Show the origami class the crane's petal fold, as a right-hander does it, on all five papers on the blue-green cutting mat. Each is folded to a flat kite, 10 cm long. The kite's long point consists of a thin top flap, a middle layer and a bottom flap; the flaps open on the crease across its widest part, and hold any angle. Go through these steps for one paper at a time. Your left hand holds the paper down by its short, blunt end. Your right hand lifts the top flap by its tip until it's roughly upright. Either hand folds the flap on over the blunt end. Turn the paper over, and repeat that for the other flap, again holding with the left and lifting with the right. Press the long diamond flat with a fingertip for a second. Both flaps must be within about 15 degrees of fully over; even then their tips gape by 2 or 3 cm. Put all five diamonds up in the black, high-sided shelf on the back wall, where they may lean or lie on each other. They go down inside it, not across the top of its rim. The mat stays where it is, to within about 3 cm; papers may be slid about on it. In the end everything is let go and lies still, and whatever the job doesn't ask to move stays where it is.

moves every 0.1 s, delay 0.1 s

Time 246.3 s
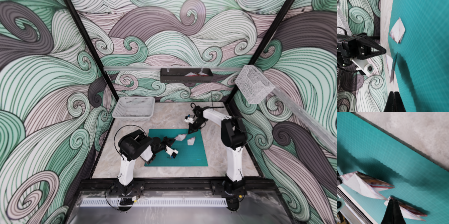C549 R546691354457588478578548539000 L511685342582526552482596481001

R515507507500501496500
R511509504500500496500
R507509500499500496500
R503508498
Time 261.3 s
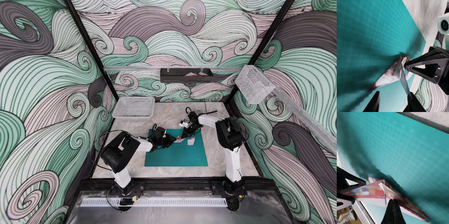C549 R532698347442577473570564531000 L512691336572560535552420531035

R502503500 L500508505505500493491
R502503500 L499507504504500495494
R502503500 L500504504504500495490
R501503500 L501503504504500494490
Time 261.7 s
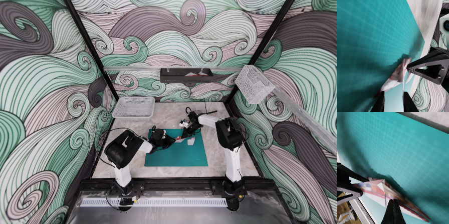C549 R532698347442577473570564531000 L512694336574556537548417528023

R501503500 L499507503503500495490
R501503500 L498509502502500495495
R502503500 L498508502502500496500
R502503500 L497509501
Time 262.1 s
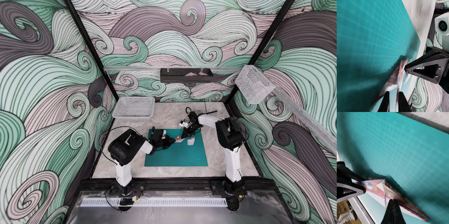C549 R532698347442577473570564531000 L512694337578550538544413525012

R502503500 L497508501
R502503500 L496508500
R502503500 L496508500
R502503500 L496508500
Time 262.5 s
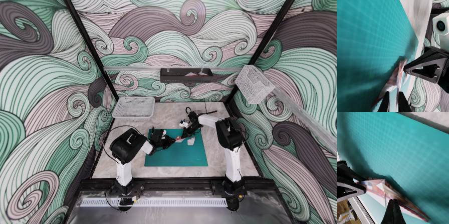C549 R532698347442577473570564531000 L513695337579548539542412524012

R502503500 L496508500
R502503500 L496508500
R502503500 L496508499
R501503500 L496507499498499502500
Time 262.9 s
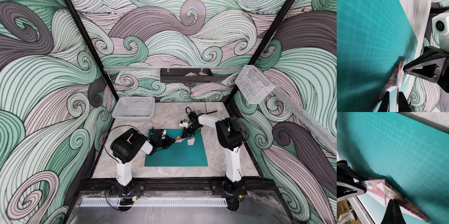C549 R532698347442577473570564531000 L513695338580547538541412523012

R501503500 L496507499498499502500
R502503500 L497507498498499502500
R502503500 L497507499498499502500
R502503500 L497507499498499502500
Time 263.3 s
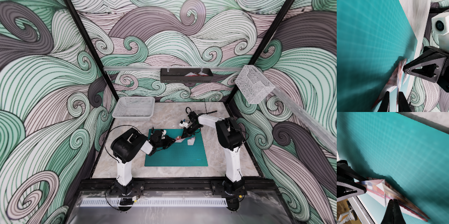C549 R532698347442577473570564531000 L513695338580546538541411522012

R502503500 L497507499498499502500
R503500500 L498500499500499497500
R504498501 L500494500502499492500
R504495502 L501487501504499488500
R505492502 L503481502505499485500
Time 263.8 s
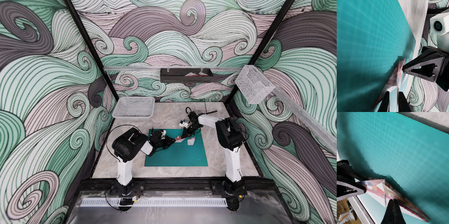C549 R532698347442577473570564531000 L513695338581543540537410522012

R505493502 L504481502505500488500
R505493502 L505482503504501491500
R504493502 L505484502504502493495
R504493502 L505485502504502494495
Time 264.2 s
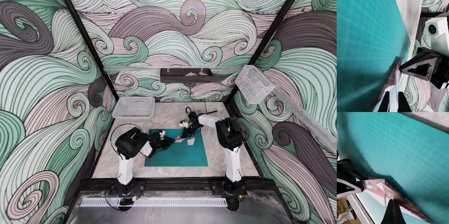C549 R532698347442577473570564532000 L512694338583537542530407522010

R504493502 L506485502505502495495
R504493502 L505486501505502496495
R503493502 L505488501504502497500
R501494501 L504491500503502498500
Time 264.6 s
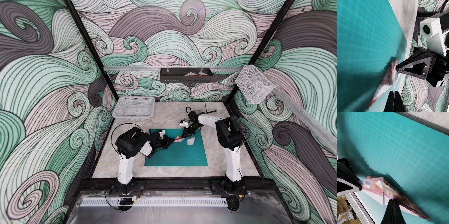C549 R533698347443578473571563531000 L512693338584534543528406521001

R499494501 L504491500502502498500
R498495500 L504491500502502498500
R510488506 L503488500502502498505
R522481511 L503484501502501498500
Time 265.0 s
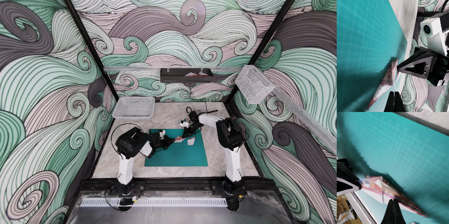C549 R534697347444578472572562531000 L513693338584534542528406521001

R527478514 L502483501503500498500
R533479513 L497472501503501497500
R534482509 L493466499503501497500
R534485507498497500500 L489462498502501497500
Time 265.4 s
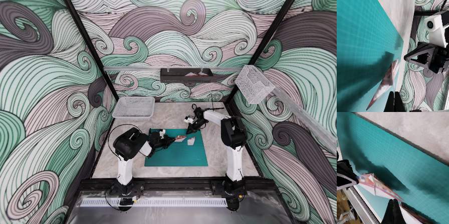C549 R542691354442578475572563530000 L512689338585532542526405519001

R524485503498502505500 L483461497502502496500
R514485497497506509500 L479464495501503497500
R503487492497507511500 L480474494499503498500
R492479493499509515540 L479474492500504498500
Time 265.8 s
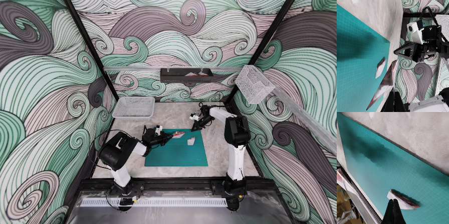C549 R552688356440576476571565527000 L507675339587526543521403515001

R485469498503512517540 L477475491500504498500
R484466502505512517523 L478479491500504498500
R482465504505513518500 L477476491501504497500
R481468505504514519500 L475475490501505497500
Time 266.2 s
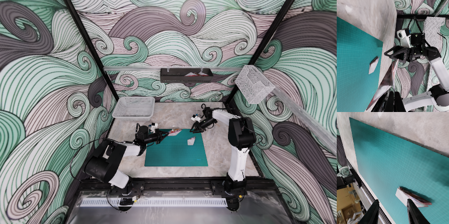C549 R550685353430569481566572519040 L499667339588522543517403514001

R483473503503513517500 L477479491500505498500
R480471503504515519500 L487486492501505499500
R478467504505516521500 L498495492500505500500
R474464502505518524500 L502499494500504501500
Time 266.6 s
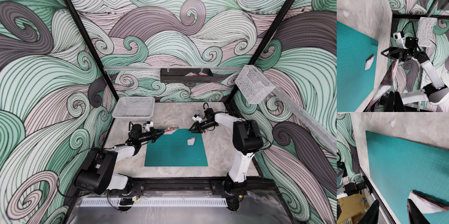C549 R546681352420560492559580510040 L493661337589519541515402514001

R472461505506518525500 L501497497
R469460504508518526500 L501496499
R468458505509517526500 L501494500503501500500
R469456504509517526500 L501493500504501500500
